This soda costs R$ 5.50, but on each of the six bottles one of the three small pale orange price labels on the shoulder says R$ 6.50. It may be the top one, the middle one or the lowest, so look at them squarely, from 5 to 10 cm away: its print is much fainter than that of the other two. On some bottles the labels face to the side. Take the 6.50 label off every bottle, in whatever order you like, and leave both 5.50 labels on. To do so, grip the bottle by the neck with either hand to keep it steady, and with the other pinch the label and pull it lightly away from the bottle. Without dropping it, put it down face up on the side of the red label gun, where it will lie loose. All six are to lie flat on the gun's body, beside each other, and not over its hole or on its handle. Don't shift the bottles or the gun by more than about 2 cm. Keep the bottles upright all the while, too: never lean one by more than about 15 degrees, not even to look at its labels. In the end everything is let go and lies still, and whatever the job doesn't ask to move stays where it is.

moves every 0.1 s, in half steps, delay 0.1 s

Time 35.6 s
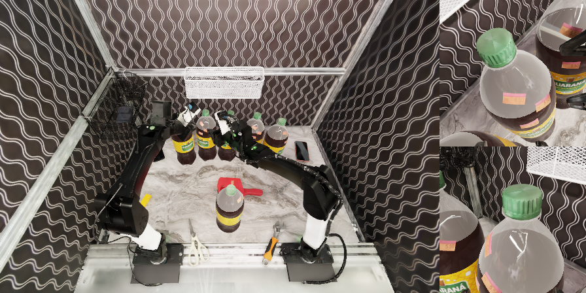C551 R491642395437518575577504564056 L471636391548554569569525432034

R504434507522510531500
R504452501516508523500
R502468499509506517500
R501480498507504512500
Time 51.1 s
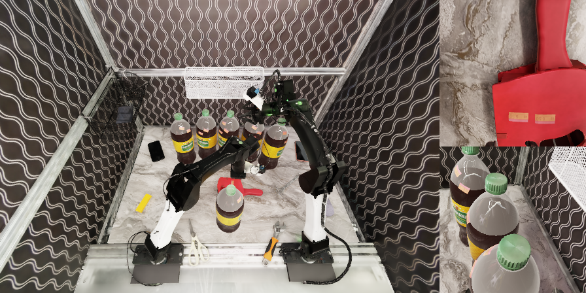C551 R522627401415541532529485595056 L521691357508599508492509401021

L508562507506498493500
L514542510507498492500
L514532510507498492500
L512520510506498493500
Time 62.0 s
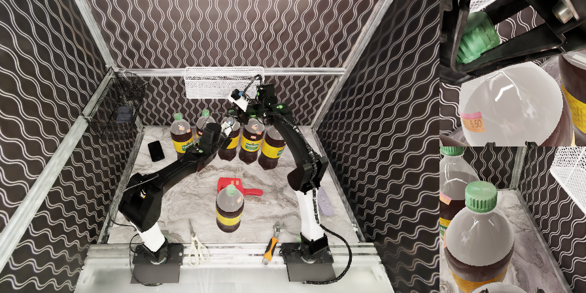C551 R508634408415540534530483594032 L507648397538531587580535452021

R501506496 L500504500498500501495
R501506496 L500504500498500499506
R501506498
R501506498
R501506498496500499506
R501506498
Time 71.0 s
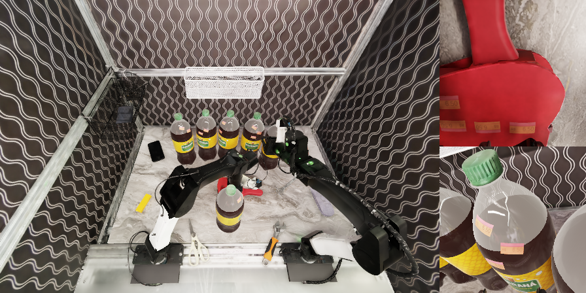C551 R549645380467537587592532521034 L517696346503600503495503400029

L464412579510442480527
L475402586518434466527
L497382587529436450515
L522350596544438436500
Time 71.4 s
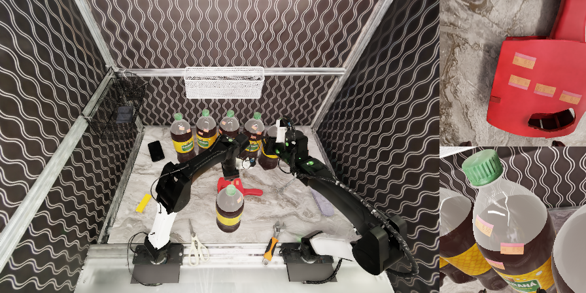C551 R549645380467537587592532521034 L511686359508599510524508403056

L549328596552450428500
L564324596555460426500
L570338587549472433500
L570350581543478438500
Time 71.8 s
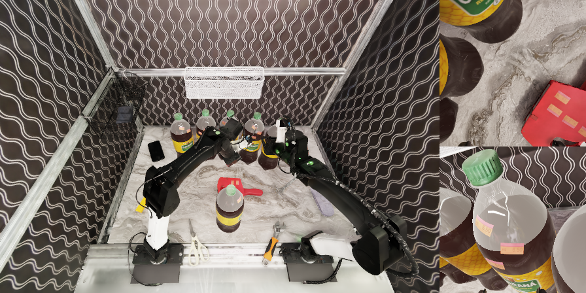C551 R549645380467537587592532521034 L515666372530589536551517415056

L566356574539482438500
L563358571535484437500
L560360574530486434500
L557356577529486429500
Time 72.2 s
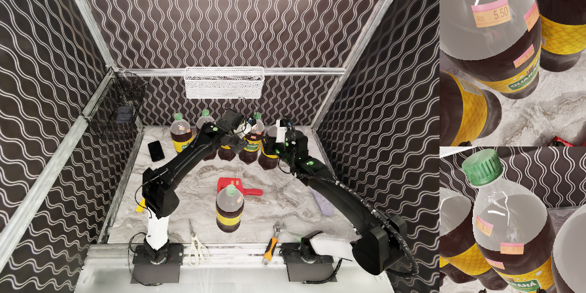C551 R550645380467537587592532521034 L524649381546572552563516424056

L552374572528488433500
L547398562526490441500
L539426545522494454500
L530442532521494464500
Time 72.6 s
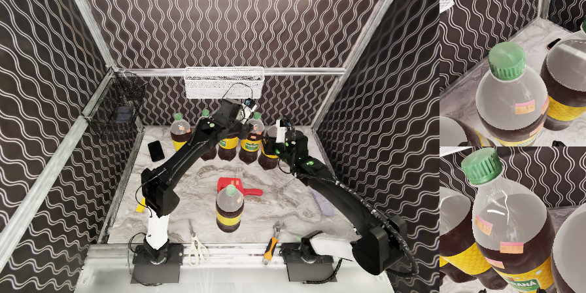C551 R550645380467538587592532521034 L529633390558551563571505430056

L520462523516496475500
L514478515513498485500
L509474511512500489500
L507476510511500491500
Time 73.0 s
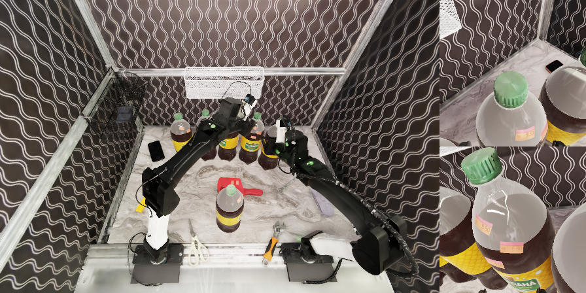C551 R550645380467538587592532521034 L532630393561543566573501432056

L506478508509500492500
L506480508509500492500
L505482506508500494500
L503488503506500495500
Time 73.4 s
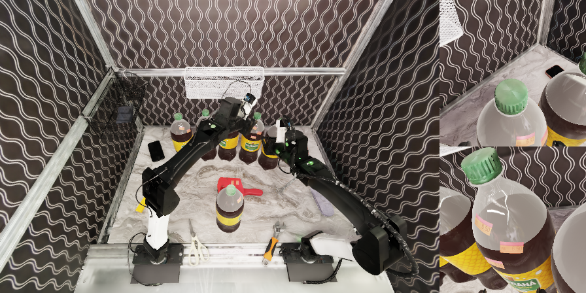C551 R550645380467538587592532521034 L532628393562540567573501432056

L502490501
L500492500
L498494499
L498496499
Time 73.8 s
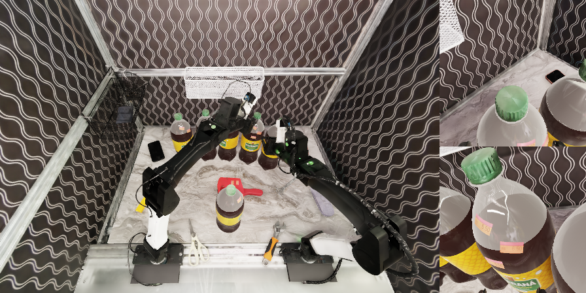C551 R550645380467538587592532521034 L533627394563538568573501432056

L499496498
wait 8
L508504509
L516510517
L535524537
L550544556
L554564564
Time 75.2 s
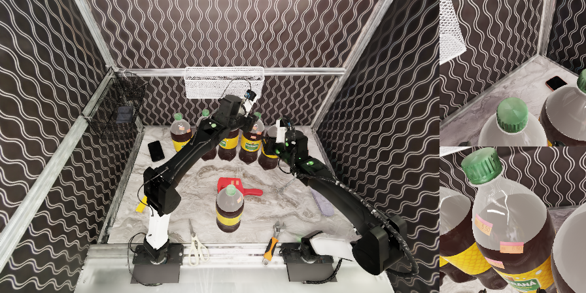C551 R550645380467538587592532521034 L535624396563535569573501432056

L550574556494500505500
L537558538494500505500
L528536525
L519520514498500501495
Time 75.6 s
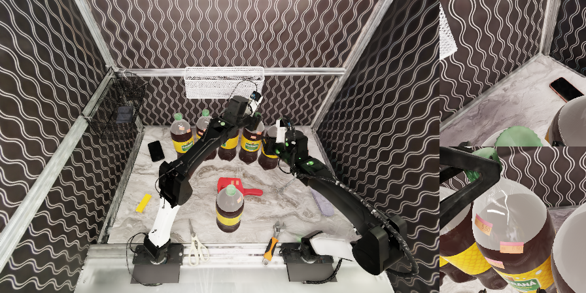C551 R550645380467538587592532521034 L541632404563537569573501432056

L516518511498500501495
L513528506497500503492
L512534508496500505492
L514536508494500505492
